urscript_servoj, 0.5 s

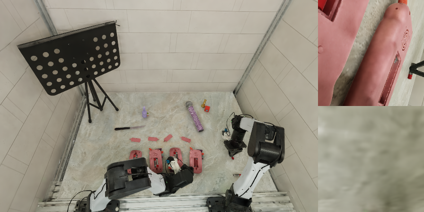R joints -17 112 67 -59 6 -25, 258 -403 14, -28 -5 -96, 16 -99 1, 9. L joints -77 119 51 35 -24 -105, 170 -151 32, 56 -65 -52, 34 -39 86, 0. Camera -106 53 902, 63 -4 -78, -3 -100 3
servoj([-0.2972, 1.9585, 1.1669, -1.0300, 0.1073, -0.4312]) # right
rq_move(227) # right
servoj([-1.3441, 2.0854, 0.8827, 0.6089, -0.4263, -1.8304]) # left
rq_move(255) # left

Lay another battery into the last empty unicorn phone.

servoj([-0.1634, 1.7310, 1.1311, -1.1478, 0.0847, -0.2087]) # right
rq_move(255) # right
servoj([-1.3427, 2.0848, 0.8919, 0.5662, -0.4234, -1.8336]) # left
